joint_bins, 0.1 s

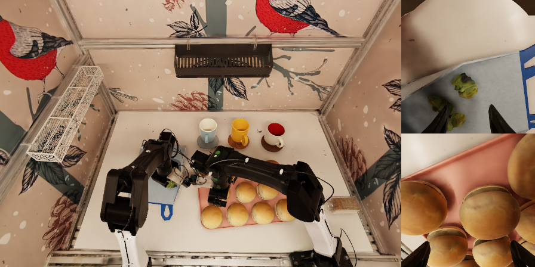R joints 52 125 105 -75 4 -17, 255 4 84, -2 -10 -99, 93 -35 2, 92. L joints -15 112 79 -56 0 109, 350 216 50, 0 2 -100, -83 56 1, 49. Camera -74 108 897, 61 -5 -79, -10 -99 -1

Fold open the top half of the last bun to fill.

134 129 128 129 129 130 255 128 128 128 128 129 128 135
